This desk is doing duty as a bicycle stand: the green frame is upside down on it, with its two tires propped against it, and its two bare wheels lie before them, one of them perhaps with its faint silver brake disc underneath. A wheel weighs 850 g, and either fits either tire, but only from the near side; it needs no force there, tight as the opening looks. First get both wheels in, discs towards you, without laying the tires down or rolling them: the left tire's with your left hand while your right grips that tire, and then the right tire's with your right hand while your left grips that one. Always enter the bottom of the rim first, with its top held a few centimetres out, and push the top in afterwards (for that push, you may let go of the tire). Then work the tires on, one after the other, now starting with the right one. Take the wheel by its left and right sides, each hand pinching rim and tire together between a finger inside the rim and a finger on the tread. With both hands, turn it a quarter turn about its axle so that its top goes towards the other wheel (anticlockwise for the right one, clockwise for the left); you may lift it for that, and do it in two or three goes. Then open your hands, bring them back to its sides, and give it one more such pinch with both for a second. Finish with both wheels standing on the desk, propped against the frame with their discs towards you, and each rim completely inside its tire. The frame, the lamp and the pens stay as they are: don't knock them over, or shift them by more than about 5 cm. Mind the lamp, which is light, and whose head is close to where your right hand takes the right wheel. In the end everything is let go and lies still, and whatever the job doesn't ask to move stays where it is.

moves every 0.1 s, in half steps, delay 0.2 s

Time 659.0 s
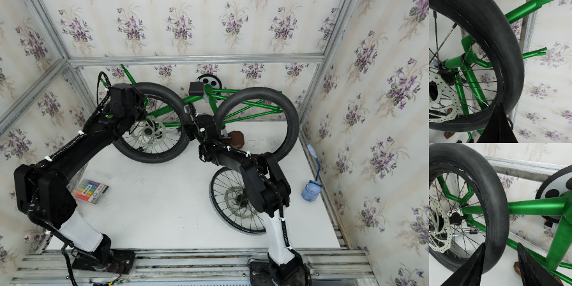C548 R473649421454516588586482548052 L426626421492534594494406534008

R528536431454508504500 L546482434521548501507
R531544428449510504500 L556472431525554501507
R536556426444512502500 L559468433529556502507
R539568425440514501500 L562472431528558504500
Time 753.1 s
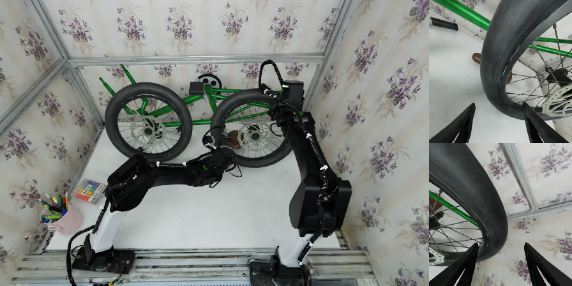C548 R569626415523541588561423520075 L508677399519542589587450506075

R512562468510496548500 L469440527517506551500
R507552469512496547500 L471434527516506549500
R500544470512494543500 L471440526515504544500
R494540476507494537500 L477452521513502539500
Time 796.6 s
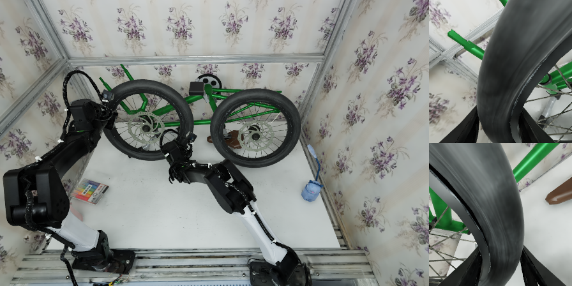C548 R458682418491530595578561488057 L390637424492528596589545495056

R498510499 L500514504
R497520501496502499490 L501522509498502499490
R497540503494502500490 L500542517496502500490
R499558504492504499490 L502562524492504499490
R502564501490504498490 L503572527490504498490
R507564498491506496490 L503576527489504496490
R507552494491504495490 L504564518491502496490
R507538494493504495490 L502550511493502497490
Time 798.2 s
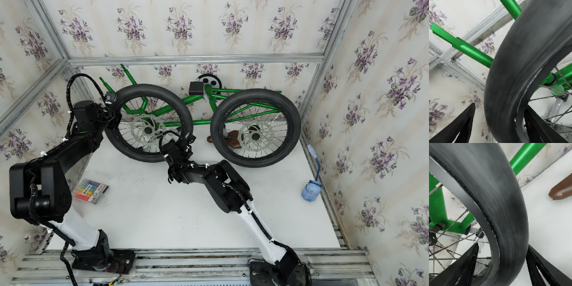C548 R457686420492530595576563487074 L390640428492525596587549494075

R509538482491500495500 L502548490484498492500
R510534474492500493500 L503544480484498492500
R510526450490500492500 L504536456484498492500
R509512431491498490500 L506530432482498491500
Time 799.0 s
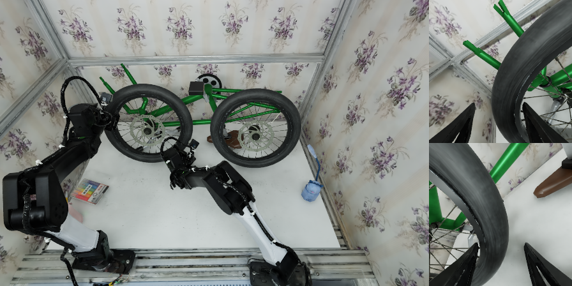C548 R462686413496530595577561484075 L390633420492515598589546500075

R514448492492474441500 L489652455463488445500
R517456500489472434500 L491646456467486441500
R518456504489470434500 L493634457471486440500
R511454504488470440500 L494622459474488443500
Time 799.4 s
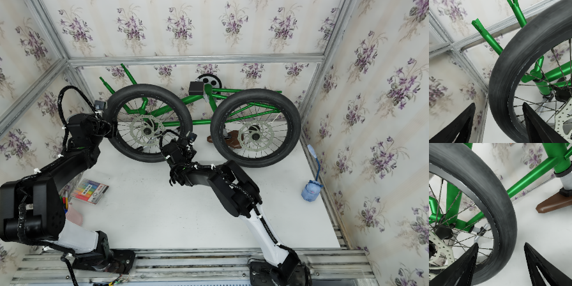C548 R464675413496528596588547490075 L389643415491520598596526504075

R501458498489470451500 L494606464474490454500
R492466493488472457500 L496600466472492460500
R491474490489472462500 L497598467473492464500
R492480488487474465500 L497602467470494467500
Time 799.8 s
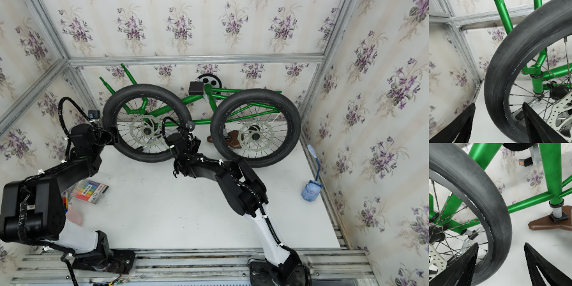C548 R468667417497528596596527495075 L387650412490520598599505509075

R492482488488476470500 L499604468468494471500
R492478488490478475500 L499600470467496475500
R488480487491480479500 L500598472467496479500
R489480485490480481500 L500600472465498478500
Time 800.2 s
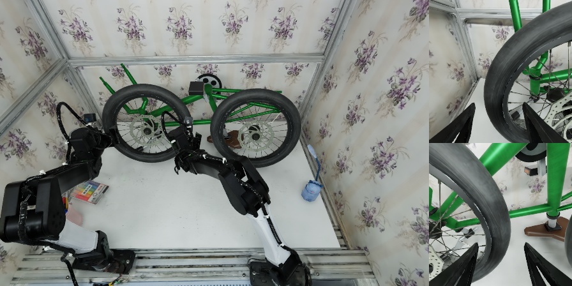C548 R469665418496530595599515499075 L387652411490519598599494511075

R488480487492480482500 L500604472465496480500
R490480488492480482500 L498606471463496480500
R489482485492482486500 L500606472461498483500
R487484484492484488500 L499602474463498486500
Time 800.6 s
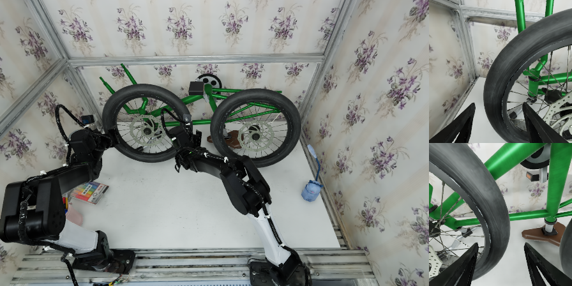C548 R470663419496531595600509501075 L387652410490518598599488512075

R485488482490484492500 L501600475462500488500
R483490483492484493500 L501600475461500490500
R484492481491484495500 L501600475460500492500
R484492481491484495500 L501600475460500492500
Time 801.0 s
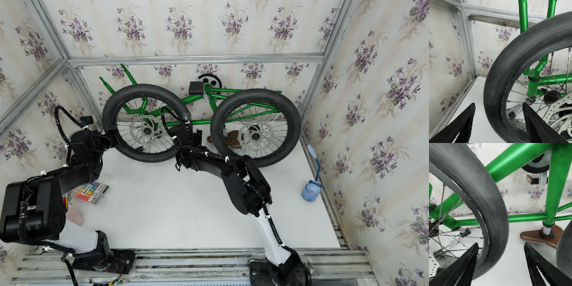C548 R470662419496531595600506502075 L386653410490517598598486512075

R487492484493488495500 L502596477462500492500
R490500488493490495500 L503584480466500494500
R490510492495494496500 L504570484471500493500
R493514495494496498500 L503556486474500495500
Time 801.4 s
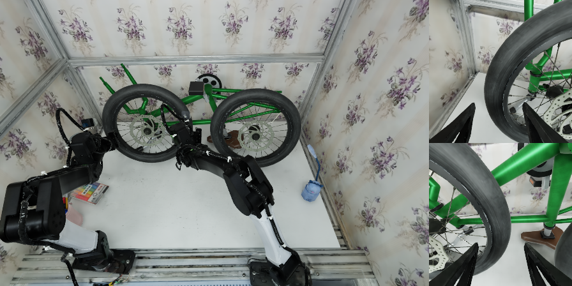C548 R469660417491533594600505507075 L386659408491524597598485513075

R497510497 L502544488480500497500
R498506499 L501534492484500498500
L500522494490500498500
L501514496494500500500
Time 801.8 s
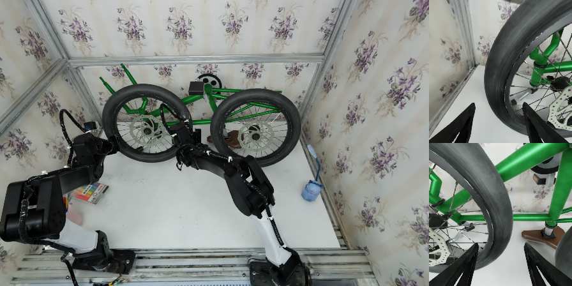C548 R469661417490535593600504509075 L387663407491531595598485514075

L501504498
hold
hold
L499496502
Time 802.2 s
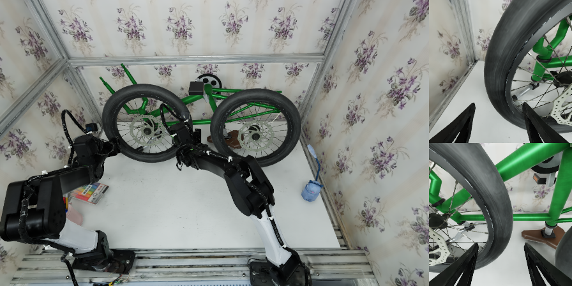C548 R469661417490535593600504509075 L387666407491535593598484515075

L499496502
L499496502
L499496502
L499496502
L499496502
L499496502
R499506508 L497500514
R496512516501502503500 L493504525501500503500
R494524528 L490508539
R490540539499500502500 L488496549505498504500
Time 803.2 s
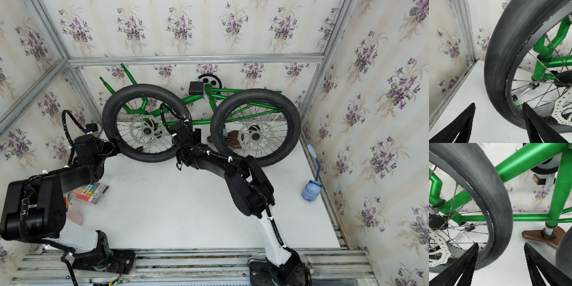C548 R468659417490534594599505509075 L387668407491536593598484515075

R494550538 L491480541509498505500
R499548536 L494472528511500506500
R502534524 L497470514511500506500
R499522515 L498472512509500505500
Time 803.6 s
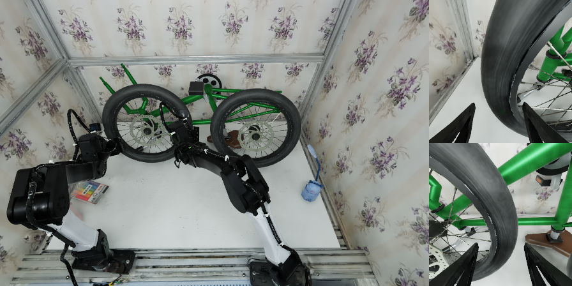C548 R467662422491533594599507508075 L386671412491538592598485515075

R497520507 L498476510507500505500
R498524506 L498478510505500504500
R498526506 L497482514
R499526504 L498488516
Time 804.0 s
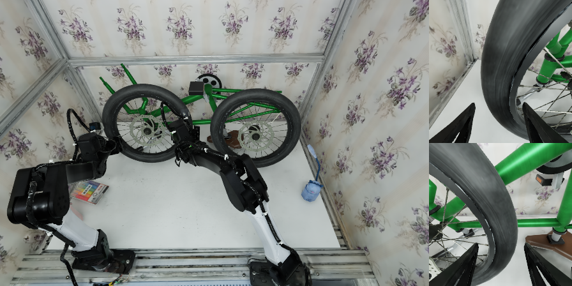C548 R467662423491532594599507507075 L386670413491536593598486515075

R500524504 L498502523
R500518504 L498512527
R501510503 L499512521
R500506504 L501506515
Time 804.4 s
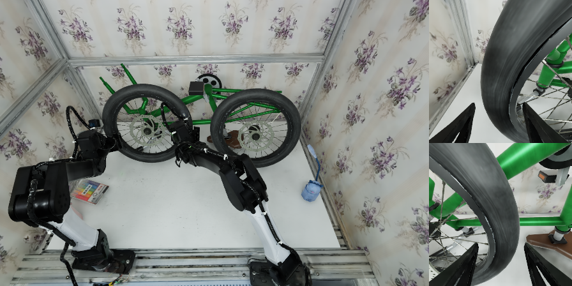C548 R467665424490534593599507508075 L385669416491534594598486515075

R499502508 L500502513
R499504515 L500500511
R497504518 L499500508
R499502519
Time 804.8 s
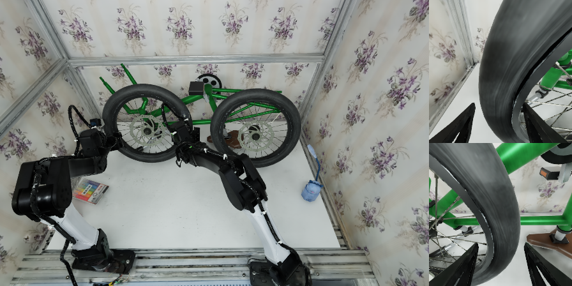C548 R467666425490534593599507509075 L384669418490534593598486515075

R498502516
R499502515
R500504513
R500506506
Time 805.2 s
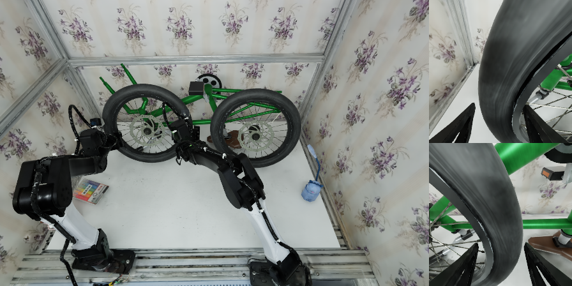C548 R466666428489533594599508508075 L384669418490534594598486515075

R501506503
hold
hold
hold
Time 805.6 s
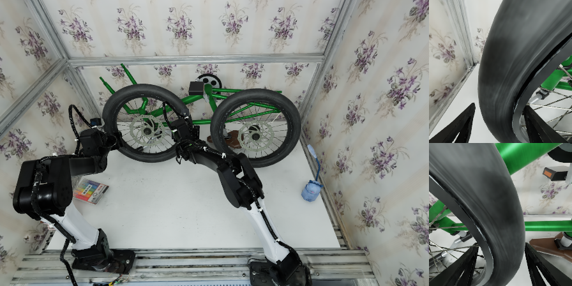C548 R466666429489533594599508509075 L384670419490534593598486515075

R503502499499500497460 L500500500501500498460
R503502499499500497460 L500500500501500498460
R501504498498500499460 L498500499500498500460
R498502499497500501460 L503500499501500498460
R498502499497500501460 L500500500501498498460
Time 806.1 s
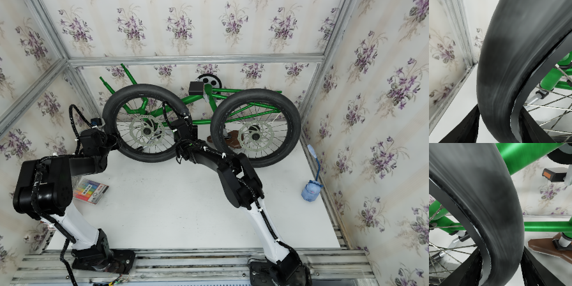C548 R466666429490533594599506508056 L385670419491534594598487515057

hold
hold
hold
hold
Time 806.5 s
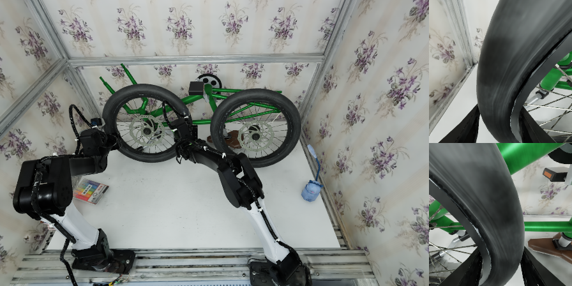C548 R466666429490534593599506509056 L385670419491534594598487515057

hold
hold
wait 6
R498502499501500503520 L498500499500498500519
R498502499501500503520 L498500499500498500519
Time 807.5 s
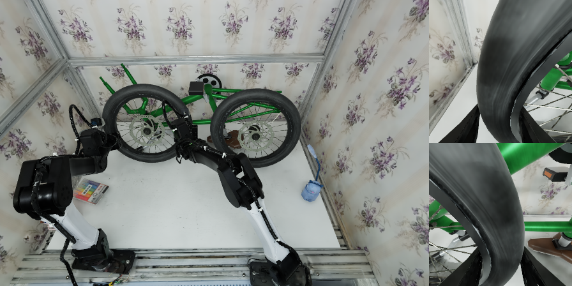C548 R466666429490534593599506509056 L385670419491534594598487515057

R498502499502500501518 L498500499500500500517
L504496500501506503500
R501492498 L506496500500506504500
R503492499 L508496501500508504500
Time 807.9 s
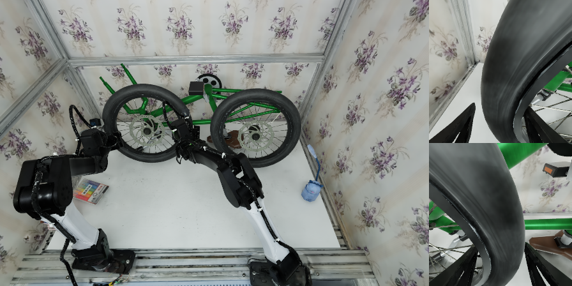C548 R466668429490535593599509507074 L383670419488535593597485518075

R502492490 L510492491500506504500
R503490480 L509490482501506503500
R508480456 L512482456501506503500
R513470432 L513474432
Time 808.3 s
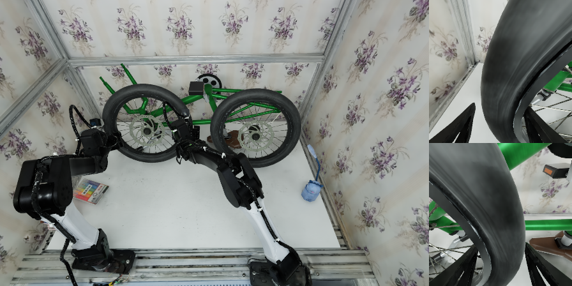C548 R466668429489533594599509508074 L384670418488534593597485518075

R513462415498500495500 L517474421
R509454418 L514482424495504502500
R510442433 L509502431489504500500
R513436447505504504500 L505520440485502501500
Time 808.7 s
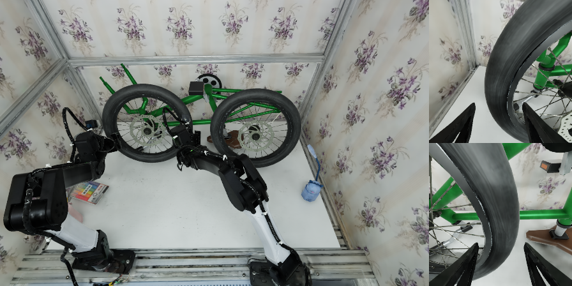C548 R467669419489537592599505510074 L386661409489528595598485516075

R516442463505506504500 L505530453483502500500
R516450468505506504500 L505532459483502500500
R514458469503506503500 L503530463485502501500
R514462469503504503500 L503528463485502501500
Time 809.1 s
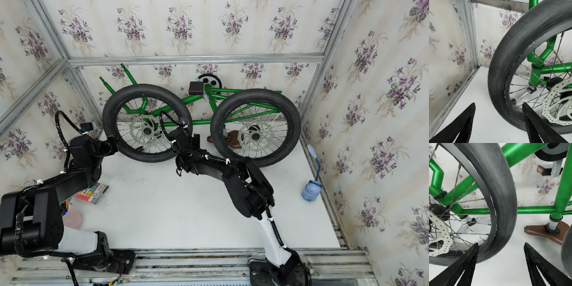C548 R467665413489536593599505510074 L386659403489528595598485516075

R511458470503504503500 L503526465487502501500
R513456471503504503500 L502526467487504501500
R512454473505504504500 L504528467485504501500
R513458471503504503500 L503528469485504501500
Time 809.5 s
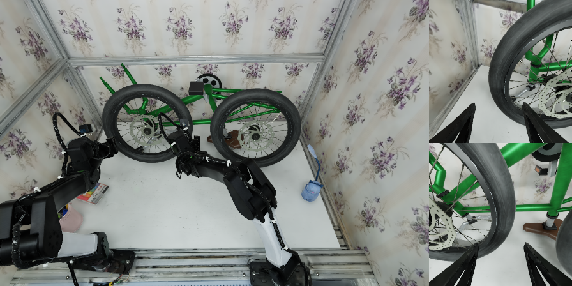C548 R468664410489536593599505510074 L387658399489528595598485516075

R513464477 L505528474485504501500
R513466483 L503532480485502499500
R513468488 L502536484485502499500
R513468488 L502534484487502500500
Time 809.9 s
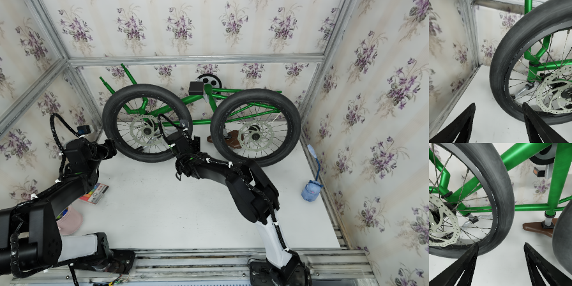C548 R468663408489535593599506510074 L387657397489528595598485516075

R513466488 L502534484487502500500
R513468488 L501532485487502500500
R510470491 L502524488489502500500
R505482493 L501514492493502502500
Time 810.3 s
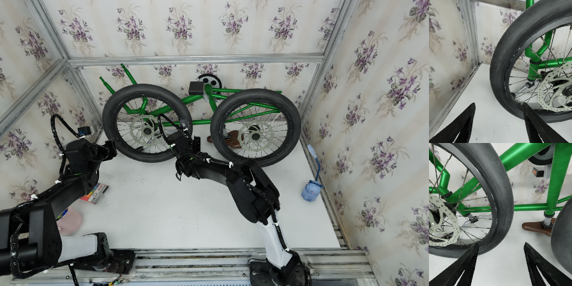C548 R469661407489535593599506509074 L387660396489531594598485516075

R501498496 L502508494
R501508498 L501504498
R500508500
R500506500
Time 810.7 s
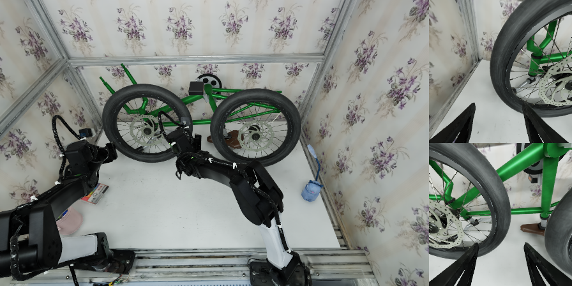C548 R469658406490534594599507508074 L387661395490534593598486516075

R499504502
R499504502
R499504502
R499504502
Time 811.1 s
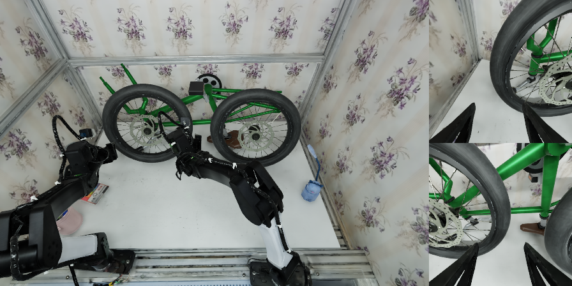C548 R469658406490534593599507508074 L387661395490534593598487515075

R499504502
R499504502
R499504502
hold
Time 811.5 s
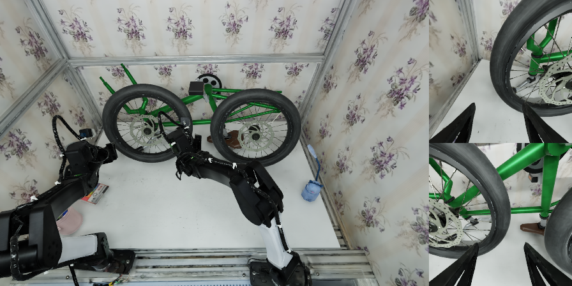C548 R469658406490534593599507508074 L387661395490534593598487515075

hold
hold
hold
hold
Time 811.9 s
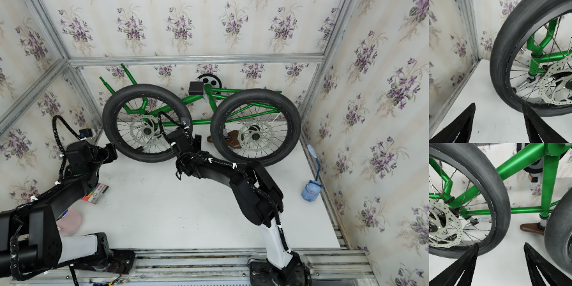C548 R469658406490534593599507508074 L387661395490534593598487515075

hold
hold
hold
hold
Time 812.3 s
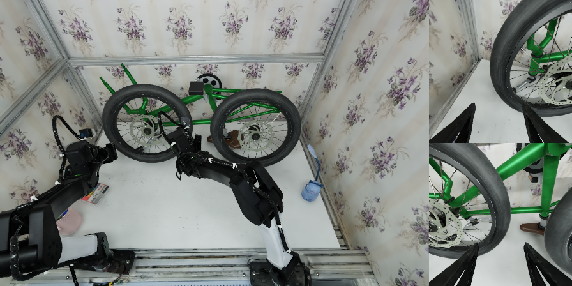C548 R469658406490534593599507508074 L387661395490534593598487515075

done
